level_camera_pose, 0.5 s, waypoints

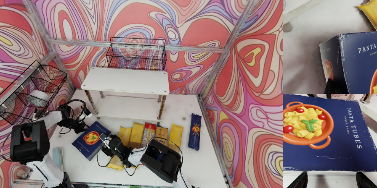R -202 817 333, -68 47 56, 59 -11 80, 71. L -336 801 415, 59 79 15, 63 -33 -71, 0. Camera 861, 2 74 68, 100 -2 0
R449704333432547556559489580071 L416700354559579515563467429000

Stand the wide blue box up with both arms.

R452691342420535548541476588070 L424692351569569524567452443000
